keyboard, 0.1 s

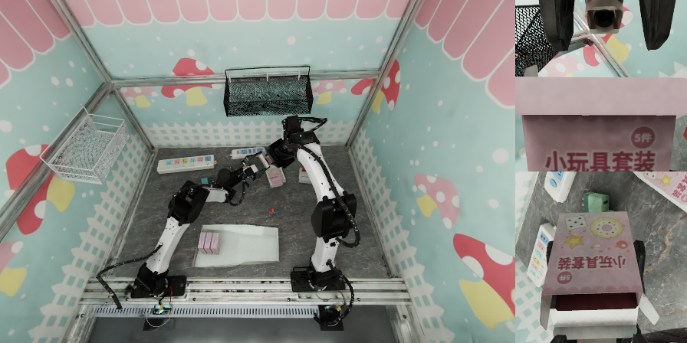R 39 674 571, -47 80 37, 53 59 -61, 36. L 9 741 620, 85 -36 38, 52 62 -59, 65. Camera 922, -2 80 60, 100 2 0

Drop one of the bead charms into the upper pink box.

R> s1 x1 L> x4
